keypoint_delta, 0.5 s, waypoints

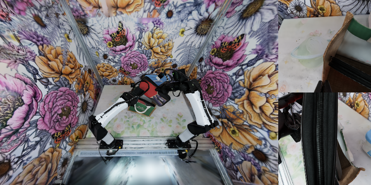R 138 475 441, -72 59 38, 54 13 83, 16. L -74 605 487, -20 62 76, 98 17 12, 5. Camera 882, 0 76 65, 100 0 0

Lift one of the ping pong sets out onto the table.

R521473484499474535482466509 L502498497498498500507499502
